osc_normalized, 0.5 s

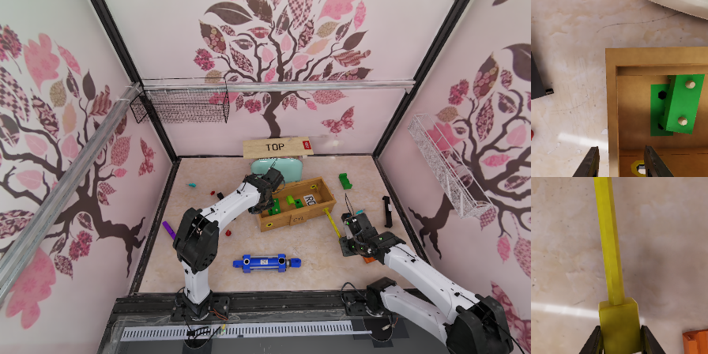R 194 -246 63, 38 5 -92, 15 -99 0, 30. L 346 95 123, 34 8 -94, 25 -97 1, 34. Camera -128 71 888, 64 -1 -77, -2 -100 -1

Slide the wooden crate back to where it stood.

[0.000, 0.000, 0.000, 0.000, 0.000, 0.000, 0.43, 0.028, 0.005, -0.084, 0.000, 0.000, 0.000, 0.26]
